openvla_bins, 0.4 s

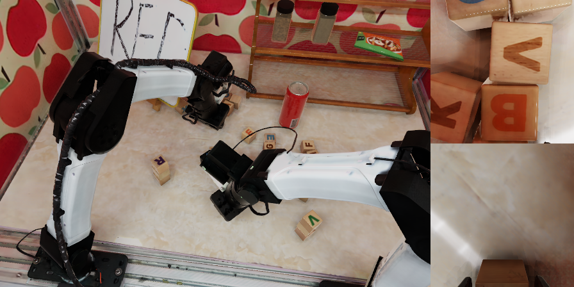R 31 138 723, -19 33 92, 78 -52 35, 45. L -7 -63 864, 17 30 94, 86 42 -29, 45. Camera 695, 0 -57 -82

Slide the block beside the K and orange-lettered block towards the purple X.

138 103 99 126 144 147 123 128 127 128 128 128 128 123
